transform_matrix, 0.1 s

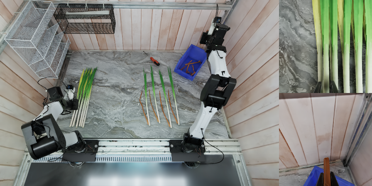R 609 -451 288, 93 -17 -34, -18 -98 -1, 4. L 259 382 35, 48 -2 -88, -2 -100 1, 13. Camera -140 -26 895, 48 -1 -88, 0 -100 1
right matrix: 0.334 -0.180 0.925 0.609 -0.067 -0.984 -0.167 -0.451 0.940 -0.006 -0.340 0.288; gripper: 0.004
left matrix: 0.875 -0.023 0.483 0.259 -0.017 -1.000 -0.017 0.382 0.484 0.007 -0.875 0.035; gripper: 0.013

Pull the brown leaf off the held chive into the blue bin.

right matrix: 0.438 -0.198 0.877 0.608 -0.094 -0.980 -0.174 -0.451 0.894 -0.006 -0.448 0.249
left gripper: 0.021
